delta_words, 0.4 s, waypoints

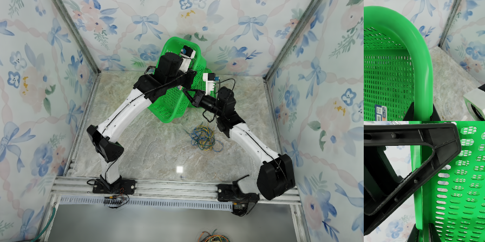R 29 652 484, -82 4 56, 40 75 52, 11. L 57 604 544, 63 43 65, 76 -15 -63, 15. Camera 998, 1 89 46, 100 -2 0

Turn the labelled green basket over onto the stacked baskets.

R right 55 up 57 away 4 tipaway 11 cw 5 tipright 28 close 11 L right 33 up 74 near 6 tipaway 12 cw 6 tipright 29 close 15
